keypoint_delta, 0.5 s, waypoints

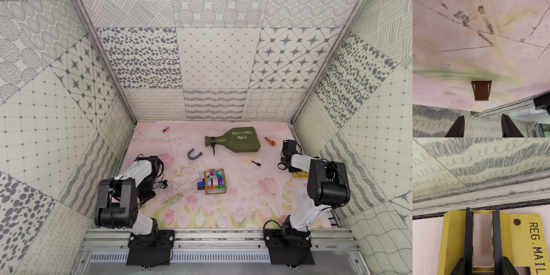R 526 825 481, 70 67 26, 0 36 -93, 34. L -318 823 285, -42 86 -29, 55 -1 -83, 37. Camera 882, 0 77 63, 100 0 0

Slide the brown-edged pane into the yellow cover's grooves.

R500500500500512469500488532 L485530491505501497499501504
